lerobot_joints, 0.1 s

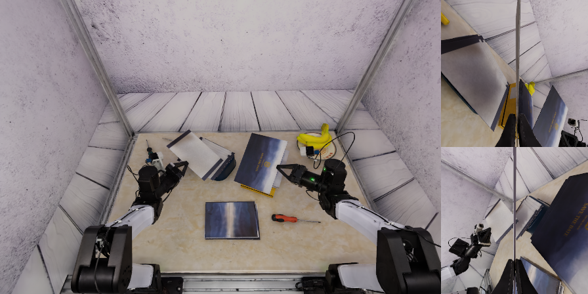R joints 4 77 35 27 -49 48, 355 -153 208, 59 79 -17, 33 -43 -84, 2. L joints -1 79 31 36 30 -60, 391 212 189, 83 -52 -19, -7 -44 89, 1. Camera -130 58 880, 66 1 -75, 0 -100 -2
{"right_j1.pos": 4.1, "right_j2.pos": 77.3, "right_j3.pos": 35.3, "right_j4.pos": 26.7, "right_j5.pos": -48.9, "right_j6.pos": 48.0, "right_grip.pos": 2, "left_j1.pos": -1.1, "left_j2.pos": 79.3, "left_j3.pos": 31.0, "left_j4.pos": 35.5, "left_j5.pos": 29.6, "left_j6.pos": -59.9, "left_grip.pos": 2}

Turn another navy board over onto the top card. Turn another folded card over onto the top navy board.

{"right_j1.pos": 13.1, "right_j2.pos": 64.3, "right_j3.pos": 38.3, "right_j4.pos": -2.6, "right_j5.pos": -29.9, "right_j6.pos": 29.2, "right_grip.pos": 0, "left_j1.pos": -2.0, "left_j2.pos": 64.9, "left_j3.pos": 35.3, "left_j4.pos": 6.6, "left_j5.pos": 23.1, "left_j6.pos": -38.6, "left_grip.pos": 0}
